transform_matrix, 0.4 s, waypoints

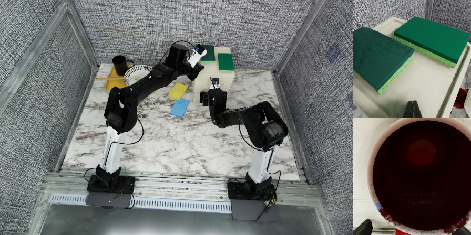R 471 -142 109, 94 1 -35, 2 -100 3, 83. L 510 -76 238, 54 -73 -41, -81 -59 -3, 0. Camera -200 6 900, 54 3 -84, 5 -100 0
right matrix: 0.352 0.022 0.936 0.471 0.033 -0.999 0.011 -0.142 0.935 0.028 -0.353 0.109; gripper: 0.083
left matrix: 0.225 -0.810 0.542 0.510 -0.350 -0.586 -0.731 -0.076 0.910 -0.025 -0.415 0.238; gripper: 0.000

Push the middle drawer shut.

right matrix: 0.319 0.014 0.948 0.475 0.012 -1.000 0.011 -0.141 0.948 0.008 -0.319 0.120; gripper: 0.084
left matrix: 0.259 -0.815 0.518 0.507 -0.368 -0.579 -0.728 -0.075 0.893 -0.002 -0.450 0.225
